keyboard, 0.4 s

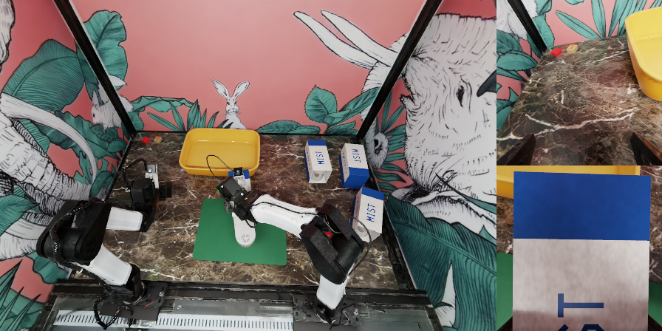R -27 775 439, -5 77 63, 99 -4 12, 79. L -375 791 523, -20 40 90, 97 23 11, 95. Camera 878, 0 80 60, 100 0 0

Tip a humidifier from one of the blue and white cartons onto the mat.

R> a3 r21 w31 k1 x4
